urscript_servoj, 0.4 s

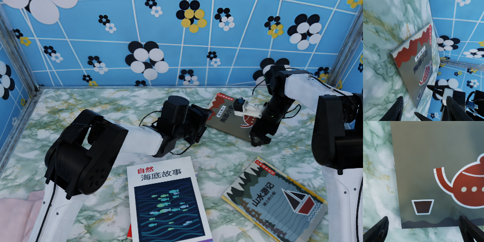R joints 4 136 111 -58 -8 -58, 489 -252 26, 13 14 -98, 87 -49 5, 93. L joints -34 135 87 26 9 -87, 509 -75 68, 65 -64 -40, 29 -27 92, 59. Camera -101 12 716, 68 -1 -73, -1 -100 0
servoj([0.0615, 2.3705, 1.9460, -1.0112, -0.1362, -1.0070]) # right
rq_move(2) # right
servoj([-0.5927, 2.3571, 1.5136, 0.4487, 0.1604, -1.5100]) # left
rq_move(95) # left

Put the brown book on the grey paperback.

servoj([0.0544, 2.4132, 1.9546, -0.9617, -0.1270, -1.0064]) # right
rq_move(0) # right
servoj([-0.5942, 2.4751, 1.6002, 0.4755, 0.1593, -1.5120]) # left
rq_move(92) # left
